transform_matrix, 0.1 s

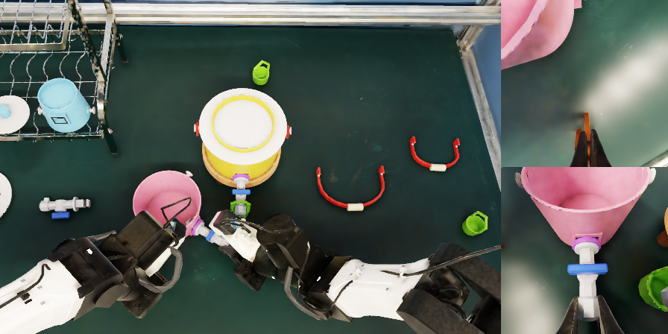R 236 -5 33, 42 66 -63, 85 -53 0, 19. L 170 136 44, 16 -14 -98, -67 -75 0, 4. Camera -4 4 866, 43 -6 -90, -3 -100 5
right matrix: 0.336 0.845 0.415 0.236 0.528 -0.535 0.660 -0.005 0.780 -0.003 -0.626 0.033; gripper: 0.019
left matrix: 0.730 -0.666 0.158 0.170 -0.651 -0.746 -0.140 0.136 0.211 0.000 -0.977 0.044; gripper: 0.004

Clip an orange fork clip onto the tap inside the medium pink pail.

right matrix: 0.336 0.845 0.417 0.237 0.527 -0.535 0.660 -0.005 0.781 -0.002 -0.625 0.033; gripper: 0.005
left matrix: 0.732 -0.664 0.155 0.169 -0.648 -0.748 -0.143 0.137 0.210 0.004 -0.978 0.059; gripper: 0.000
